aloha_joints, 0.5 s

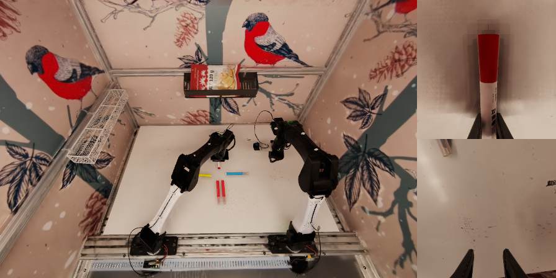R joints 3 114 100 -75 1 -72, 382 -283 112, 0 -1 -100, 97 -25 1, 33. L joints -37 148 133 -66 -6 -37, 436 0 15, 18 1 -98, 1 -100 -1, 15. Camera -118 64 881, 64 0 -77, -1 -100 0
[-0.639, 2.577, 2.327, -1.155, -0.106, -0.640, 0.16, 0.060, 1.989, 1.752, -1.314, 0.010, -1.256, 0.36]

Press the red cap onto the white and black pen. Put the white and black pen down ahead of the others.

[-0.639, 2.578, 2.327, -1.155, -0.107, -0.640, 0.37, 0.060, 1.982, 1.740, -1.309, 0.011, -1.255, 0.37]
